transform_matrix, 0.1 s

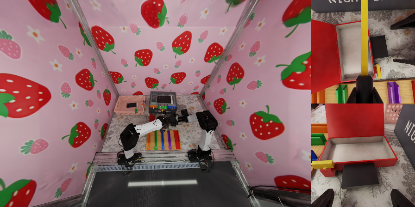R 335 -78 31, 5 94 -34, 100 -6 0, 82. L 257 9 120, 49 0 -87, -10 -99 -5, 20. Camera -119 87 893, 63 -2 -77, -3 -100 0
right matrix: 0.021 0.998 0.051 0.335 0.338 -0.055 0.939 -0.078 0.941 -0.002 -0.339 0.031; gripper: 0.082
left matrix: 0.868 -0.097 0.487 0.257 -0.110 -0.994 -0.003 0.009 0.484 -0.051 -0.874 0.120; gripper: 0.020

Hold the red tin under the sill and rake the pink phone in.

right gripper: 0.083
left matrix: 0.844 -0.087 0.529 0.262 -0.083 -0.996 -0.031 0.006 0.530 -0.018 -0.848 0.132; gripper: 0.000
